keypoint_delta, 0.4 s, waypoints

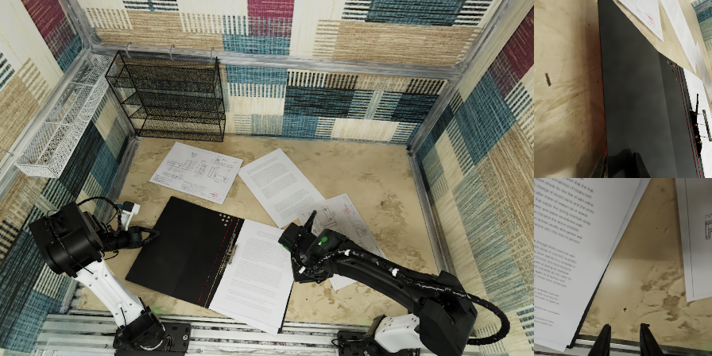R 136 867 272, 0 99 12, 99 -1 13, 22. L -346 943 422, 77 49 42, 62 -73 -28, 18. Camera 967, 2 82 57, 100 -3 0

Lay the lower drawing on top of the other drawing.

R547505502492500486498501502 L500500500497503501503497499
